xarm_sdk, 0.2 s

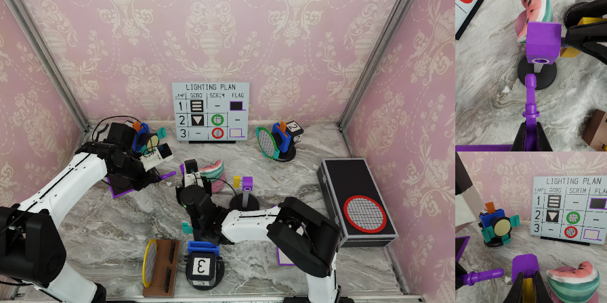R 357 68 183, 95 28 -16, 27 -96 -5, 12. L 352 168 162, 28 -46 -85, -88 -47 -3, 10. Camera -127 -39 879, 63 -1 -77, -1 -100 1
right.set_servo_cartesian([357.4, 68.4, 183.2, -163.2, -80.5, -0.8])
right.set_gripper_position(109)
left.set_servo_cartesian([351.7, 168.3, 161.7, -177.7, -32.2, -62.9])
left.set_gripper_position(88)

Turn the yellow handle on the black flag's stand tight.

right.set_servo_cartesian([354.2, 69.3, 164.4, -178.4, -77.9, 15.1])
right.set_gripper_position(94)
left.set_servo_cartesian([351.7, 168.3, 161.7, -177.8, -32.1, -62.9])
left.set_gripper_position(0)
